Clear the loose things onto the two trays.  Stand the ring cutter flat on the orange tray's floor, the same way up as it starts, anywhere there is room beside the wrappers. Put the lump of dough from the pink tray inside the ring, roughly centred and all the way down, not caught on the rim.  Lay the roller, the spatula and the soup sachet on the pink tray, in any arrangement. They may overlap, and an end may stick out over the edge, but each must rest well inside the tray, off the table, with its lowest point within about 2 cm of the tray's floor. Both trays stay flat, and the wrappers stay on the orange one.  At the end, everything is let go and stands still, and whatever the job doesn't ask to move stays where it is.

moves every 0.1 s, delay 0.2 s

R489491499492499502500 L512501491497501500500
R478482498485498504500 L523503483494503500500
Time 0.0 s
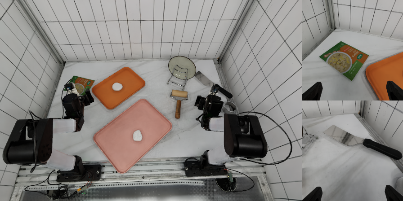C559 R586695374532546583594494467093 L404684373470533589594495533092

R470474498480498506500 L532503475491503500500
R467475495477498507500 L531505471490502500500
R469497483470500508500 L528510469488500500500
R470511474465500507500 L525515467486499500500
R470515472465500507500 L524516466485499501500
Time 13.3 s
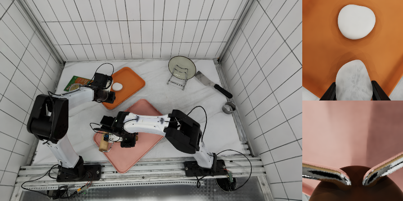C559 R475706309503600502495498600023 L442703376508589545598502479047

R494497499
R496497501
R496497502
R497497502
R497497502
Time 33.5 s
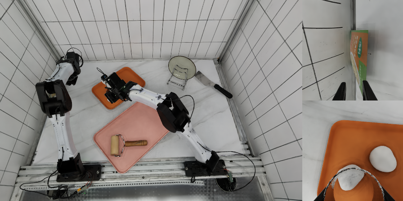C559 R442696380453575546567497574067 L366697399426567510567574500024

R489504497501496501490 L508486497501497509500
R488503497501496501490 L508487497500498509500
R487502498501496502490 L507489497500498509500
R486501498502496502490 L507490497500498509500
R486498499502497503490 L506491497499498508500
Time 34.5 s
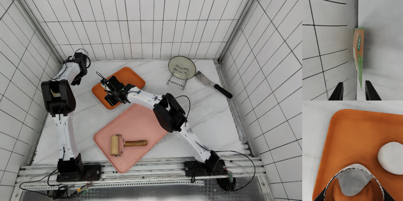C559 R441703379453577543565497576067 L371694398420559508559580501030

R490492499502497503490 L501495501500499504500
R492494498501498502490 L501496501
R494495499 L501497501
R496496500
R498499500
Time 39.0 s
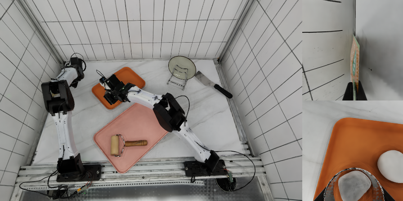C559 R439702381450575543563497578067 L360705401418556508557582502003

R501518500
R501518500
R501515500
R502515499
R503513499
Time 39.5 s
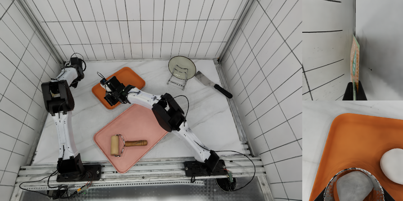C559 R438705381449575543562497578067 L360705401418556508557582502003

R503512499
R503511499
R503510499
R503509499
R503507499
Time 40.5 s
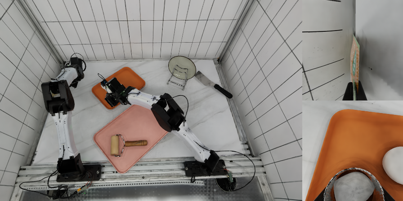C559 R438708381449574543562497578067 L360705401418557507557582501003

R502503500500500499516 L506467500
L508457502504500501498
R500496501 L510449502505500501498
R500495501 L508448503506500501498
R499493501 L513438504508500502498
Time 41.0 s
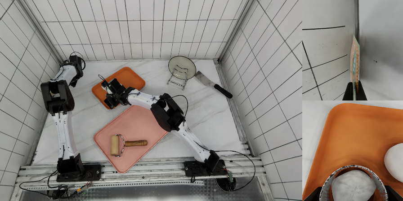C559 R439710381450576542562497578088 L360701399418558503558582496003

R499491501 L517433502508501502498
R499491501 L517437501508501502498
R503477497 L518440499509502502498
R507463494 L519445496509502502498
R511449491 L520448494509502502498
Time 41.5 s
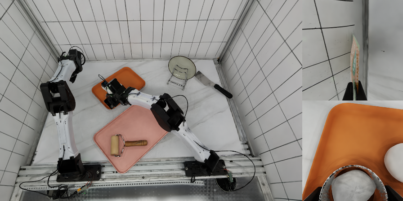C559 R439710381450576542562497578088 L364690399419558504558581495003

R508444493 L517456495508502502498
R514440493502500502500 L521461493507503501498
R522444491 L525465490507504501498
R525456490500501500500 L524467490507504501498
R531466490499501499500 L529467489509505501498
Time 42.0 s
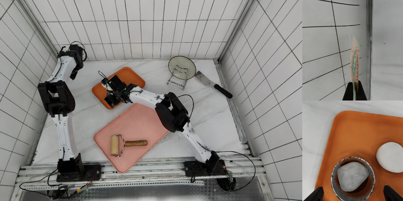C559 R443700378451577542562497578088 L370680397419558507557582493003

R535474490499501498500 L532468490510506501498
R542481487498501497500 L535473487510506501498
R543481488499501497500 L537475488511507501498
R542478489500501499500 L537477488512507501498
R540477489500500499500 L536478488512507501498
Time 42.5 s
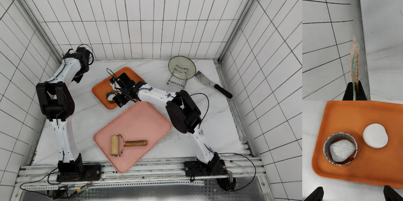C559 R458696374457581540564496577089 L381677390420558512557581486003

R539477489500500499500 L536478489513507500498
R539478489500500499500 L536478489513507500498
R540481488499500498500 L536479488512507499498
R541483487499500498500 L535480487512506499498
R541484487499500497500 L535481486512506499498
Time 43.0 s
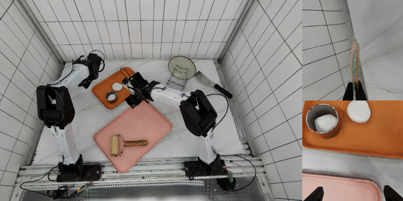C559 R477695371463585538566495575089 L396677383421558522554582480003

R542485486499500497500 L535482485511506499498
R542486488498500497500 L535483484511507499498
R543487489498499497500 L535483484511507499498
R543488490498499497500 L534484483510506499498
R544489489498499497500 L535484484510506498498
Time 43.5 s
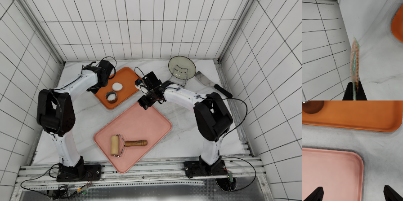C559 R495694369469588536568494573089 L410677377424557532551582475003

R543489490498499496500 L534485483509506498498
R543489491497499496500 L533486480508506498498
R542489493497499496500 L532486480508506498498
R543491492497498496500 L532486479508506498498
R543492493497498496500 L532487479507506498498
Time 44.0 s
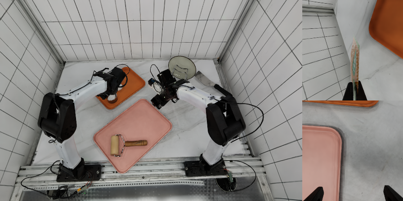C559 R513693368475591534569492572089 L425677371429556541549583472003

R543492493496498496500 L531487479507506498498
R542492494497498496500 L531488478507506498498
R542491494497498496500 L530488478507506498498
R541490495497497496500 L530488478507506498498
R541489495497497496500 L530488478506506498498
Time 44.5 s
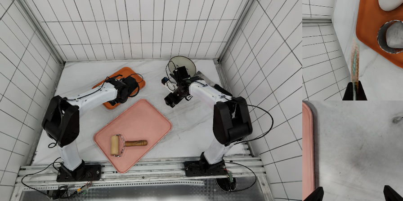C559 R533694370482594530571491570089 L439677364434556550545583467003

R540488497497497497500 L530489478506506498498
R539487500498497497500 L530490479506506498498
R538487502498497497500 L531490480505506498498
R538490501497498496500 L532491482505506498498
R539493500496498496500 L533492482505506498498
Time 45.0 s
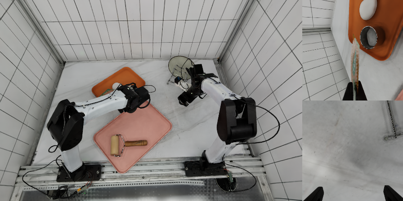C559 R552694371488596527572490569089 L452677356439555557542583464003

R540495500495498496500 L533494482505507498498
R541495502495498495500 L533494481504507498498
R541495504495498495500 L533493482504507498498
R540495506495498494496 L534493482504506498498
R540495507495498494500 L533493481504506498498
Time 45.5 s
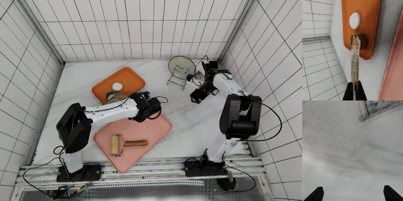C559 R569693374493597524572489568089 L466677349446555564538584460003

R540495510495498494493 L533494481503507498498
R540495511494499494495 L532494480503507498498
R539495513494499494492 L532494480503507498498
R537495513494499495494 L533495480503507498498
R535495514493499495491 L532497480503507498498
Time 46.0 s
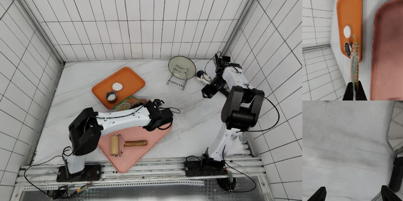C559 R587694381500598521572486568080 L480678343453554570533584457003

R534496515493500495494 L531499481502507499498
R531496513493500495491 L527503483502506499498
R526497508493500496493 L522504486502505498498
R521496504493500497500 L517505488502504498498
R512496499493500498500 L512500492502502497498
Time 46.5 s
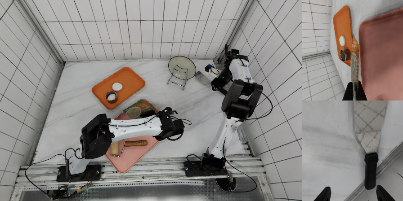C559 R602694393507598518572483567065 L493680336460554574529584455003

R509496497494500499494 L510501495503502496498
R507497496494500499494 L508503496503501496498
R508497498495500499500 L507504496502501496498
R508497498495500499500 L506506496502501497498
R506497497495500499500 L506506495502501497498
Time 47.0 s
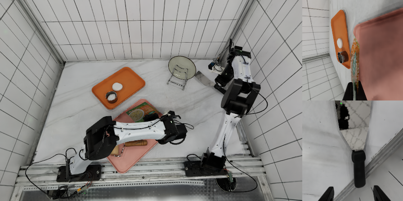C559 R608694397510598516572482567058 L496683334462553575527585454003

R506497496495500499500 L505506495502501498498
R505497496495500499500 L504507495502502498498
R506497496495500499500 L503507495502501498498
R503497494496500500500 L503504495502501498498
R501498492496500500500 L503500496502501498498
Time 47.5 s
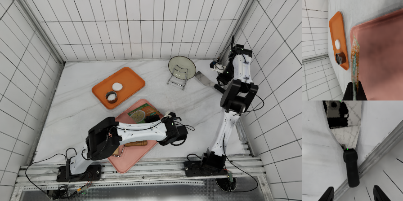C559 R611694399512598515571482567058 L497687334462553576527584454003

R499497490496500501500 L503499496502501498498
R498497492496500500500 L502498496502501498498
R498497492496500500500 L502498496502501498498
R498497493497500500500 L502497496502501498498
R498498495 L502497497
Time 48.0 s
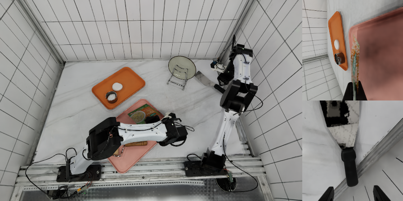C559 R612694399512598513571482568058 L498688334462553576527584454003

R498498497 L501496499
R499498498 L500496501
L499496501
L499496501
L500496500
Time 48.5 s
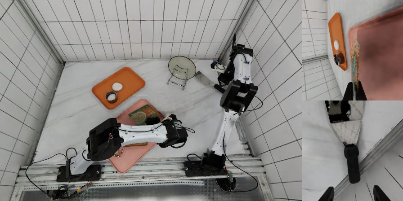C559 R612693397512599511572484568058 L498688333463553577527585455003

L500496500
L500496500
L500496500
L500496500
L500497500
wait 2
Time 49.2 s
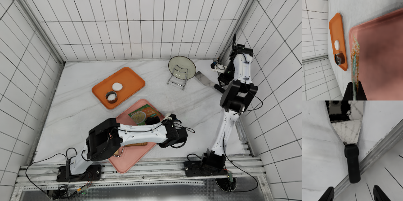C559 R612693397512599510572484568058 L498687333464553577528585455003

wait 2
R501514503500496500500 L500509500
R503529505500492500500 L500518500
R503541505500491500500 L500526500
R503544505500491501500 L501531500
R504538507503494500500 L502526501
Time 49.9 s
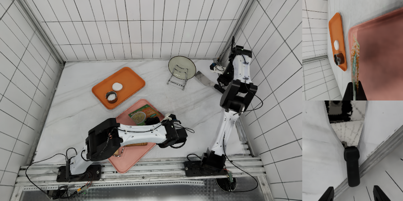C559 R612698397512599510569485571058 L498689333464553577528585455003

R504534509504497500500 L502521501
R503525506503498501500 L502523499497500500514
R502513506 L502527497495500500508
R501508503 L502532495493500500514
R500508499 L503534493491500499506
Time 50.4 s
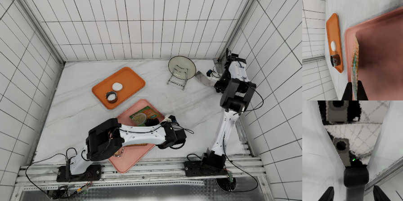C559 R613710399512599511564484575058 L498693333466553577531584456009

R499508497 L503537492489500498514
R498508496 L503539491488500498510
R498506497 L503539490487500498515
R498503499 L504538490487500497510
R499502500 L509532482489501499506
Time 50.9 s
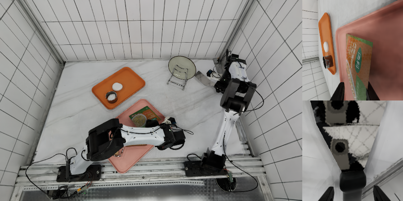C559 R613711399511599513564483575058 L499698331468558575534581452029

R499502499 L514525474491501500500
R500502499 L514509473493500501500
R500502499 L513497474494499501500
L507490481495498502500
L500498488495498503500
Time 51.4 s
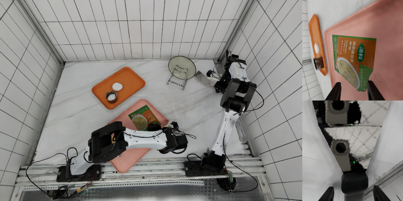C559 R613712399510599513564484575058 L504701326472564572537576447036

L497501489495498504500
L497502489494498504500
L501499488495499503500
L502499489495499502500
L501502489495499503500
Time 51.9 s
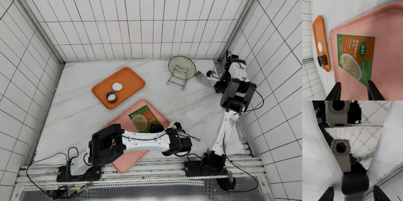C559 R613712399510599512564484575058 L506695323472564572537576447036

L500502490495499503500
L501502491495498502500
L501503490495498503500
L501505491495499502500
L500509492495499503500
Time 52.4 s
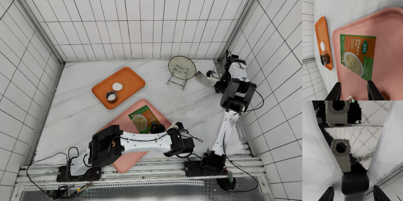C559 R613712399510599512564484575058 L507690321472564572537576447036

L498513493495499503500
L499514494495499503500
L499514494495499503500
L499514494495499503500
L500513495496499503500
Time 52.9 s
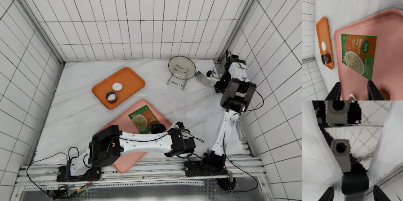C559 R613712399510599512564484575058 L507689320472564571537576447036

L500510496497499502500
L501506497
hold
hold
hold
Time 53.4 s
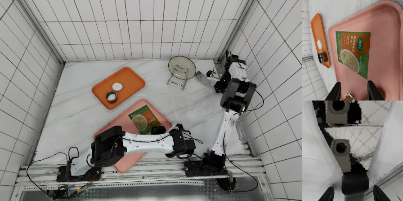C559 R613712399510599512564484575058 L507692319469566568536575444036

hold
hold
R500499500500501500460 L487499508500498500500
R500499500500501500460 L474498515500496500500
R500499500500501500472 L462496520500494500500
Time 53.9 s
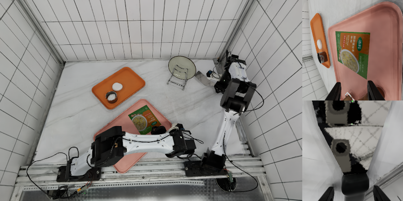C559 R613712399510599512564484575048 L507692319469566568536574444036

R500499500500500499482 L460489525501493497500
R500499500500500500482 L462484527501493494500
R500499500500500500482 L464486526502493494500
R501484499500504500490 L469489523502495496500
R502469498500507499490 L473491520502496497500
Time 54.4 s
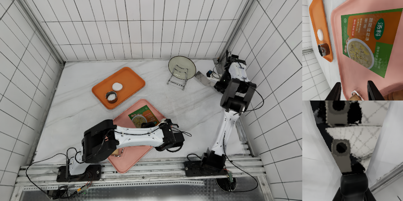C559 R613712399510599512564484575028 L492693324461566564538575446036

R503456497500510499490 L476492518502497497500
R502462496500509499490 L482491515502498497500
R500465486499509500490 L480490516502497497500
R499468476497509501490 L477490518503497497500
R500463473498509501490 L474491518503497498500
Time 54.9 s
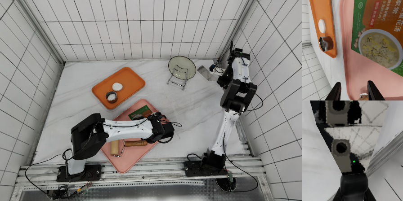C559 R614701400512598513569482570028 L482692330458567561543574448036

R500462466501506499490 L468490521503496498500
R498465460503503498490 L466489524503495497500
R497472457504499498490 L461488526503495498500
R500477463506497497490 L460488527504495498500
R499483468508495496490 L461489526504495498500
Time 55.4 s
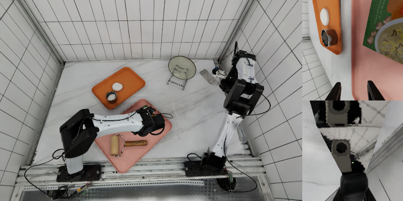C559 R613696385509600504574491566028 L471691335454568557547573451037

R496487468508493496490 L461490526504495499500
R489487470508492497490 L461489527504495499500
R486485473508490497490 L461489527505496499500
R479486477508489497490 L461487526505496500500
R473488478507489498490 L461485526505496500500
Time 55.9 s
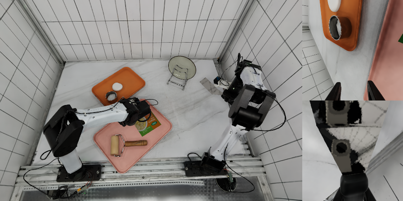C559 R610694367509599504572490569028 L454690344449569551553572456037

R466489482507488498490 L462480526505496500500
R461490487506487499490 L462477525504496500500
R460491492506487499490 L463471523504497501500
R463493495506489499490 L465467522504497501500
R469494495505491499490 L471465521505498500500
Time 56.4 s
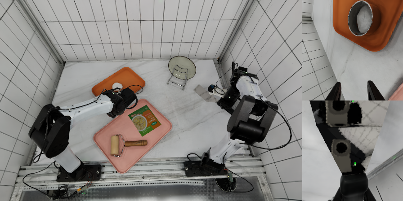C559 R600692356510599507563488576028 L439686352444569546557572461037

R471494495505492500490 L472462521505497500500
R472494495505493500490 L470462520504497500500
R471494494505493500490 L467461520503496500500
R477494496505495500490 L474468514503498500500
R472495494505494500490 L485477508
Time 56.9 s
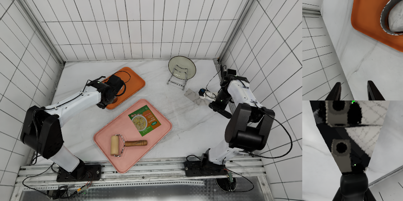C559 R588692352509599509554487583028 L427676359441568543559573466037

R465496492504493500490 L494487502
R457496489504491500490 L497490501503501499500
R455495488504491500490 L497490502504500498500
R457496487504493500490 L497490502504500498500
R458497487503493500490 L497490502504500498500
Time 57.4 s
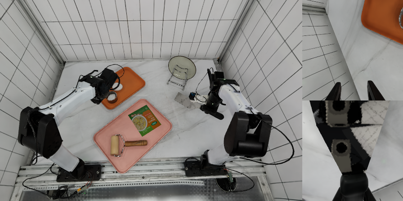C559 R575692349507599512543486589028 L422672361439567542558574466037

R458498488502493500490 L497491503504500498500
R458498488502494500490 L498494503503500499500
R459498488502494500490 L500498503
R459498488502494500490 L501501502
R459497489503494500490
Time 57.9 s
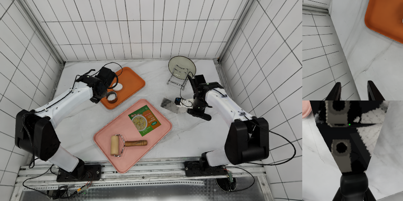C559 R557692344505599513530486594028 L421669361440567544559574468037

R459498491502494500490
R459498493502495500490
R458498496502495500490
R457496499503495501490
R456495501503494501490
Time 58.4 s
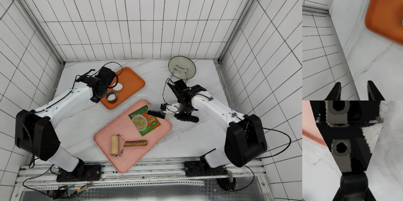C559 R540692339504599513518486597028 L421669362440567545559574469037

R456495501503494501490
R455496500503494501490
R455496499503494501490
R456496498503494502490
R456497499503493502490
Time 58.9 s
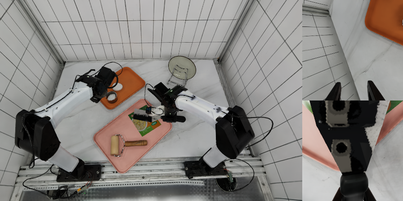C559 R522693338503599514507486599028 L421669362440567545559574469037

R456497499503493501490
R469497500502496501490
R475504499502497501490
R481509499502497501490
R478512499502497502490
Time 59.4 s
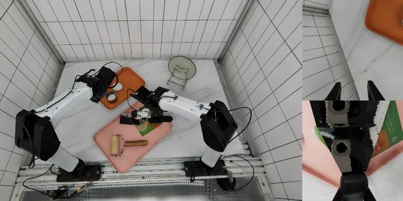C559 R506694337501599514497486599028 L421669362440567545559574469037

R480507501503497503490
R485505503504499504490
R488504504504499504490
R490507503504499503490
R492510501502499502490
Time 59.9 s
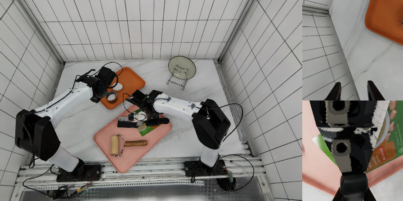C559 R502699336502599514494486599028 L421669362440567545559574469037

R495511499
R496511498
R496511497
R496511497
R496508497
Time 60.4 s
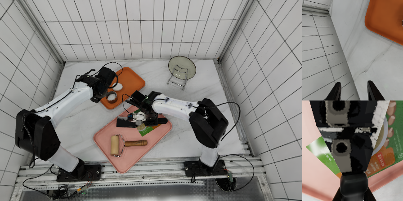C559 R501702337501599515494485599028 L421669362440567544559574468037

R496505497
R496502498
R497502497
R497502497
R498501497
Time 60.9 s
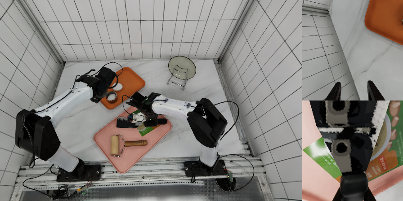C559 R500704337500599515494485599028 L421669362440567544559574468037

hold
R499498501
R500498501
R500498501
R500498500
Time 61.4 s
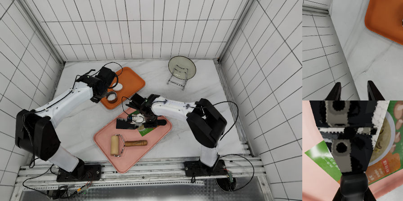C559 R500705336500599515493485599028 L421669362440567544559574468037

R500497500
R500497500
R500497500
R500498500
R500498500
R500498500
R500498500
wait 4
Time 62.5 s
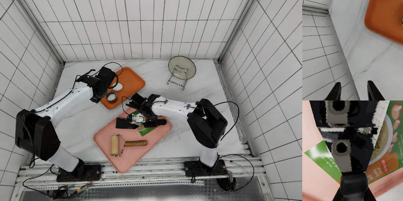C559 R499705336499599516494484599028 L421669362440567544559574468037

R500509500
R501517500
R500521500
R499521501
R497516503
R497513503
R498512502
R499512501
